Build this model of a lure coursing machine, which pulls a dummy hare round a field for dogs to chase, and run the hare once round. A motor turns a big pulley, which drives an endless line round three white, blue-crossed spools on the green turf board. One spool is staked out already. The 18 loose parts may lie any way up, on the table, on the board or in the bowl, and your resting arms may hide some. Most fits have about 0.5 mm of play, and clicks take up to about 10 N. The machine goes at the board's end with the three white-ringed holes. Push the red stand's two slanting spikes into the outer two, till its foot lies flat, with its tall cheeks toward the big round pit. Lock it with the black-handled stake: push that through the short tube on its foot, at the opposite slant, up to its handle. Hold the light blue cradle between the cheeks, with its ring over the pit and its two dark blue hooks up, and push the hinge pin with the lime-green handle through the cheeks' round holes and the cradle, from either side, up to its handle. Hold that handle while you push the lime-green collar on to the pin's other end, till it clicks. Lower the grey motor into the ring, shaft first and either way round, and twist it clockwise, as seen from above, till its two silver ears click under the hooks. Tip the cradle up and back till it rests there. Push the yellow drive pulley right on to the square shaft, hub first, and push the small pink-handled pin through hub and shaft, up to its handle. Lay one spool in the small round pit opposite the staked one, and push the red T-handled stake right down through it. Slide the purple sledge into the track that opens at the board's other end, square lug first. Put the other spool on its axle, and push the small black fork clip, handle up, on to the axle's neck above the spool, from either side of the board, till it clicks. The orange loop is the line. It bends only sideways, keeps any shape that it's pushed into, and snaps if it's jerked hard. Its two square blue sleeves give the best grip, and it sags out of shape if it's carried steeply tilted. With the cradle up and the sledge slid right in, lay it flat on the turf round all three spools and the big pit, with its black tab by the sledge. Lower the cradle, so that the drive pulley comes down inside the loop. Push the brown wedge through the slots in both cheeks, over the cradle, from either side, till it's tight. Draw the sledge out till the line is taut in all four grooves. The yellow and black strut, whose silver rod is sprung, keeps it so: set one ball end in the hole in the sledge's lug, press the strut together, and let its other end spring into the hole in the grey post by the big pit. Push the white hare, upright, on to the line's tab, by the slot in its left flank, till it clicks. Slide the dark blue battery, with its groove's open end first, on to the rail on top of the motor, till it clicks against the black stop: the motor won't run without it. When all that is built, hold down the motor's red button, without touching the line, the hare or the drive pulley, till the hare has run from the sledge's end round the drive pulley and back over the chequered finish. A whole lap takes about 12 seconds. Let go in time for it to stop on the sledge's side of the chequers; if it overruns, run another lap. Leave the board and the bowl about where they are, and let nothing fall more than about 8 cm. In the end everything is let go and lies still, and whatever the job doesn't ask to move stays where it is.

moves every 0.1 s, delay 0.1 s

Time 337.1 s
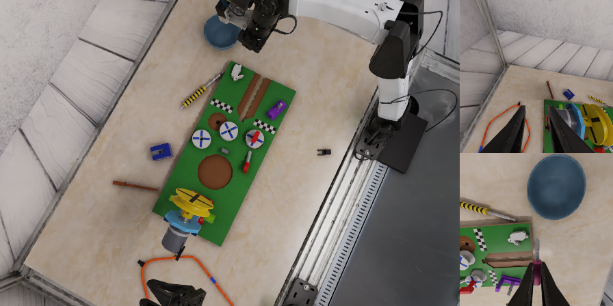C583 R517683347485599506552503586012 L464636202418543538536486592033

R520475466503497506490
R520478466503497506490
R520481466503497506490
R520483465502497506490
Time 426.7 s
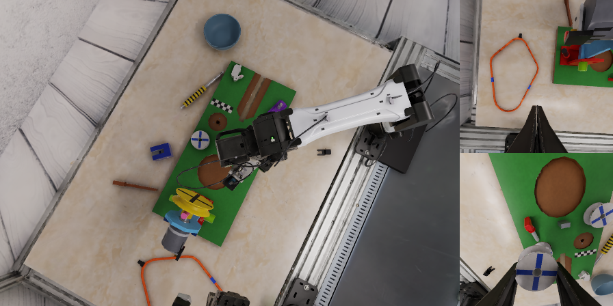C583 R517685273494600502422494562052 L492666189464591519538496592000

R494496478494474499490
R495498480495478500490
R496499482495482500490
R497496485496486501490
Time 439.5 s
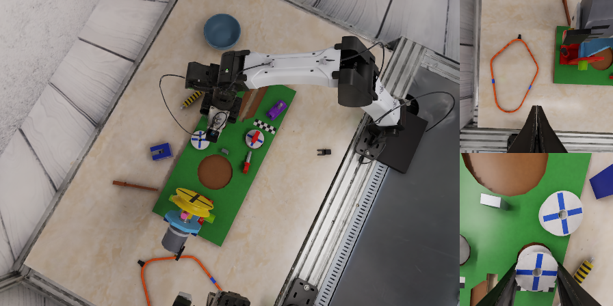C583 R493703300482595475404489528052 L492666189463591519541497591000

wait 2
R500501500
R499504501
R500506501
R500507501
R500506500
R499503500
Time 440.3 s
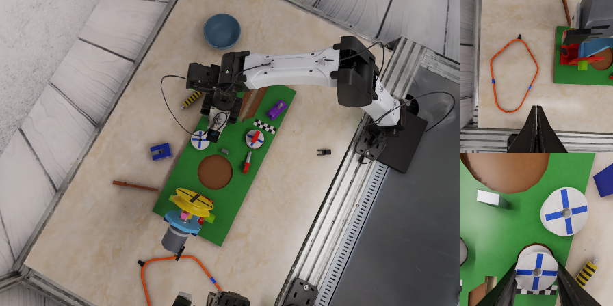C583 R493705300482595475404490528052 L492666189463591519541497591000

hold
hold
R500501500500500499518
R500501500501500499518
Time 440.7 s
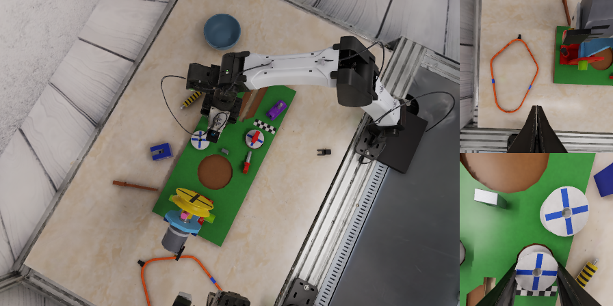C583 R493705300482595475405489528054 L492666189463591519541497591000

R500501500501500499514
hold
hold
hold
hold
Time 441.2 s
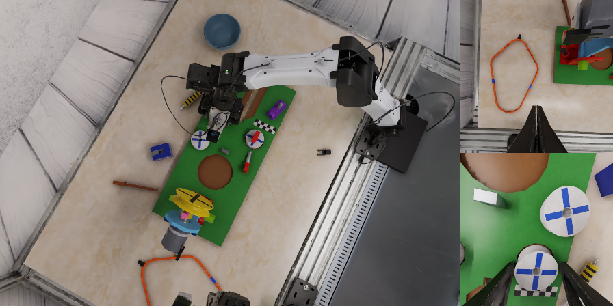C583 R493705300482595475404490528069 L492666189463591519541497591000

hold
hold
hold
R503488500501501499500 L500500500500501500500
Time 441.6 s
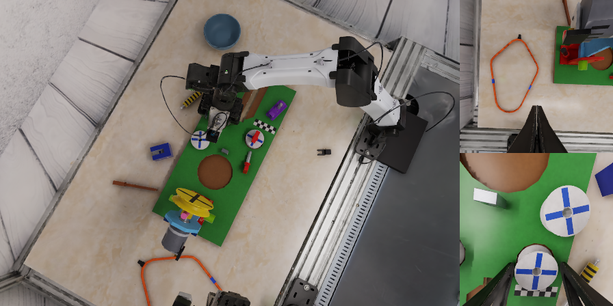C583 R493705300483595475404490528069 L492666189463591519541497591000

R506476499501501497500 L499500500499502500500
R508467492501502497500
R509462485501502497500
R516468475502501496500
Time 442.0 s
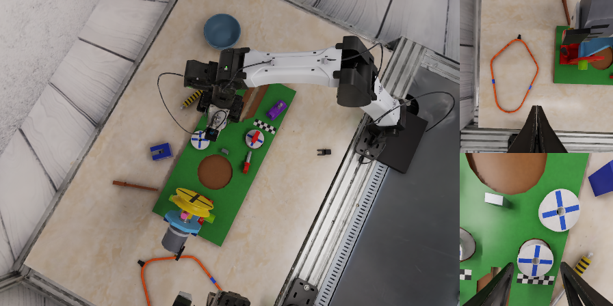C583 R493700300485596477404492528069 L492666189463591519542498591000

R520469468503501496500
R522469465504501496495
R523467465505502497495
R525469467505503497471
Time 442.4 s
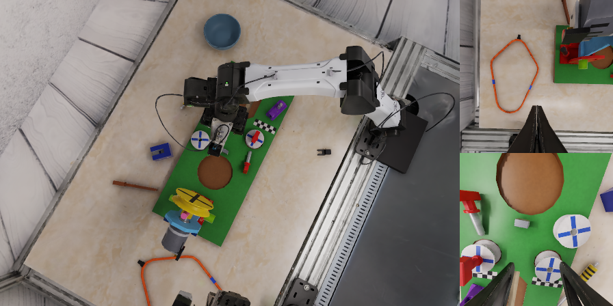C583 R498697290492598480404498527066 L492666189464591519542498591000

R525471468505503497473
R526474469505503497486
R526476469506503497500
R525477469506503499500
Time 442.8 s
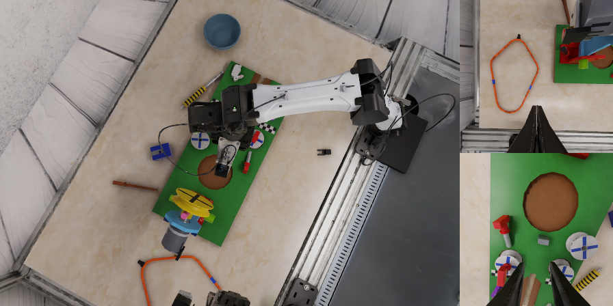C583 R504692279497599485403501526038 L492666189464591519543498590000

R523477470505503500500
R517479480504503501500
R514484485503503502500
R511488488502503502500
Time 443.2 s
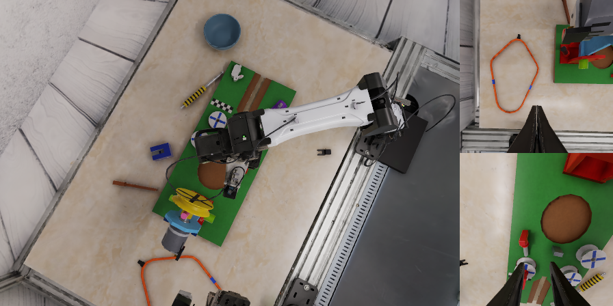C583 R509690269500600490403502525038 L492666189464591519543498590000

R511490488502502503500
R509490487501501503500
R506488490500501504500
R503488493500501504500
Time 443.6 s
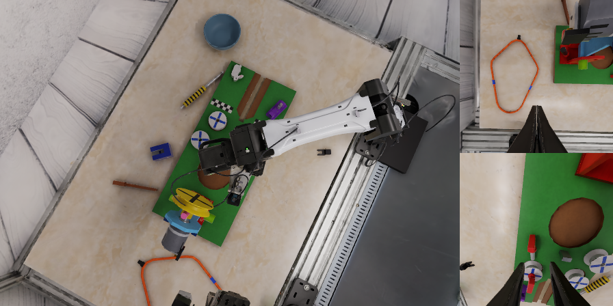C583 R512692265502600494404504526038 L492666189463591519543498590000

R503490497499501504500
R504493497499501504500
R505495496499501504500
R504493494499500504500
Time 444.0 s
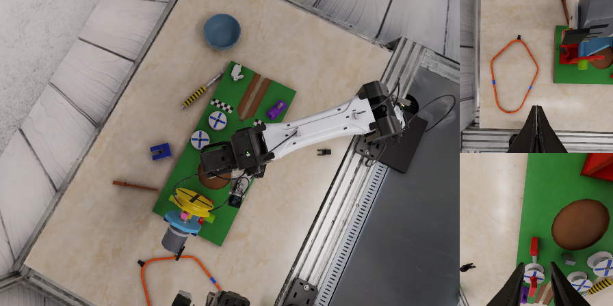C583 R513694265503600495404505527038 L492666189463591519543498590000

R501488494499500505500
R500485496499500505500
R500485497499501505500
R500485498499501505500
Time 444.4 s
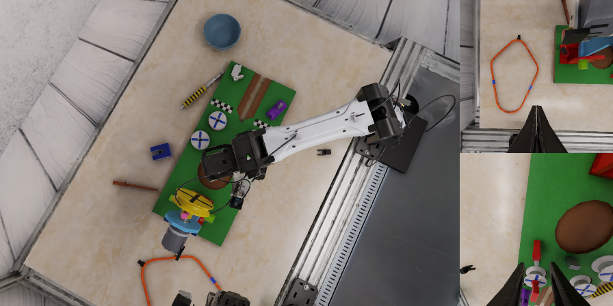C583 R514695264504600496404505526038 L492666189464591519543498590000

R500485498498501505500
R500485497498500505500
R500486497498500504500
R500491498499500503500
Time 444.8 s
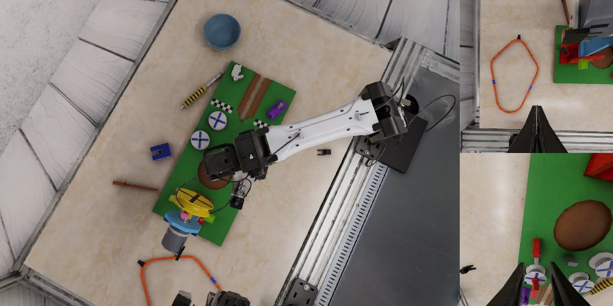C583 R514694264502600495404503527038 L492666189464591519543498590000

R501498499
R501502499
R501503500
hold
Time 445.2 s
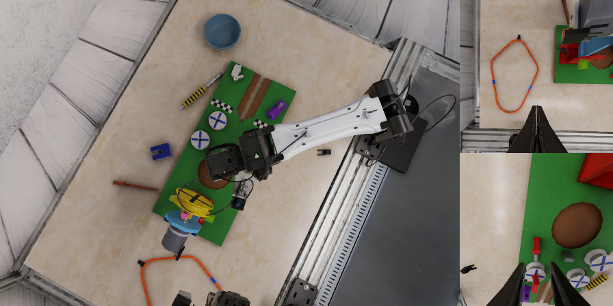C583 R514691263499600495404501527038 L492666189464591519543498590000

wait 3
R498511498500500501500
R497519497
R496520497499500502500
R495517497
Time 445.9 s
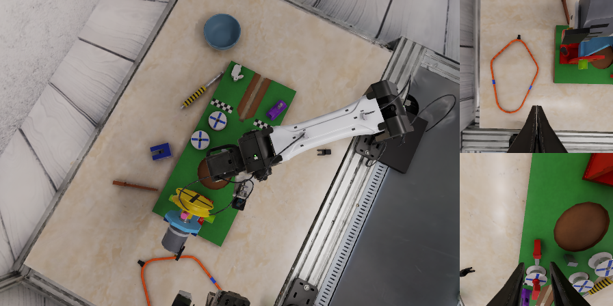C583 R514694263499600495404501527038 L492666189464591519543498590000

R495516498
R496514498
R496511498500500501500
R496509498
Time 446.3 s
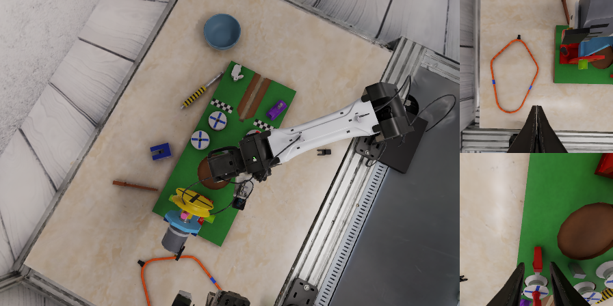C583 R514699263499600494404500527038 L492666189464591519543498590000

R497509498
R499512499
R501515500
R501513500
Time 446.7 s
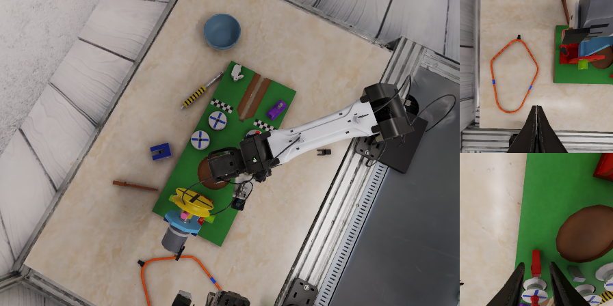C583 R514701263497600494404499527038 L492666189464591519543498590000

R500509499
R499507499
R500506500
R500506500
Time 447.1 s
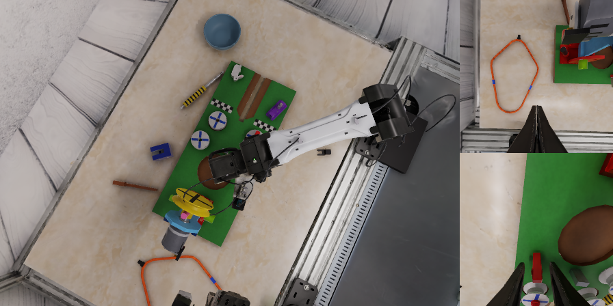C583 R514702262497600494404499527038 L492666189464591519543498590000

R500506500
R500506501
R500506500
R500506500
R500505500
R500503500
hold
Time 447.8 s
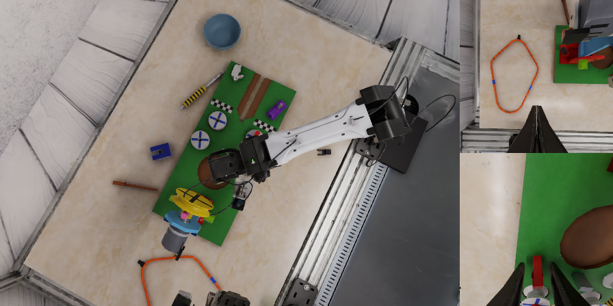C583 R514704262498600494404500527038 L492666189464591519543498590000

hold
R500499500500500500462
R500499500500500500462
R500499500500500500484
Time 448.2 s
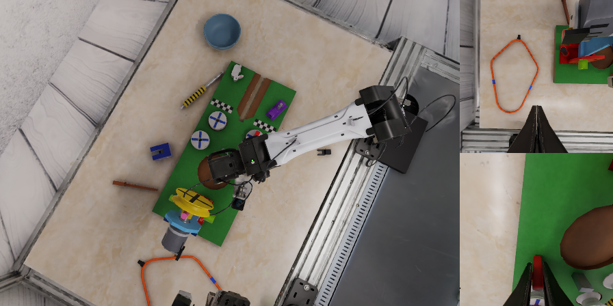C583 R514704262498600494404500527014 L492666189464591519543498590000

R500499500500500500490
R500499500500500500490
R500499500500500500490
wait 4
R499484500497502500490
R499469500495503500490 L500500500500501500500
R498468499494503501490
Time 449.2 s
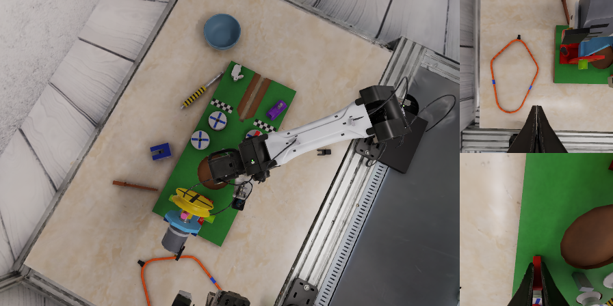C583 R514703262499600494404500527011 L492666189464591519543498590000

R495460501490506504490
R494455507486509506490
R491450508485510508490
R486447510482511512490
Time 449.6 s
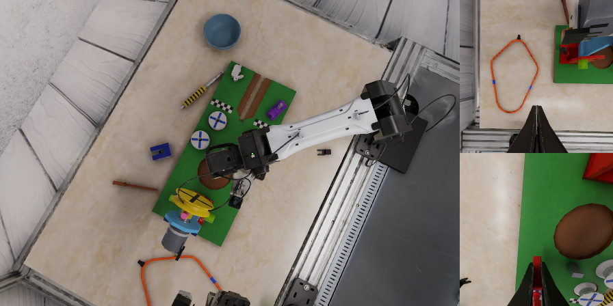C583 R513698263499599490405502531011 L492666189464591519543498590000

R485451508479512514490
R485459510476513515490
R485467512475513515490
R484471512474512516490
